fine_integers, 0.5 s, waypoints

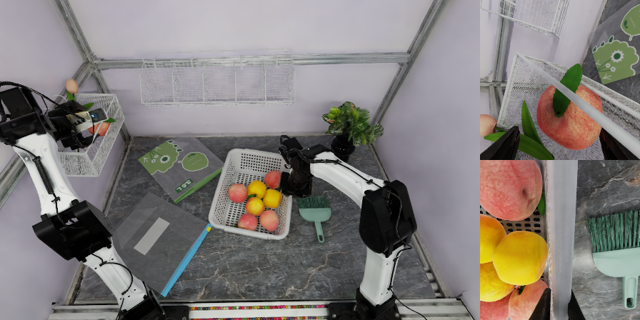R 359 -125 102, 12 9 -99, -21 -97 -11, 17. L 462 501 358, 82 -16 -55, -58 -30 -76, 76. Camera -125 53 875, 64 -1 -77, -2 -100 -1
35915,-12484,10172,-30173,3331,-1721,1698,46156,50075,35785,-19034,15251,-11563,7633

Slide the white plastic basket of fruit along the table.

28758,-15835,10411,-30313,9,-1441,1172,40656,40532,42338,-19764,12026,-12265,7588
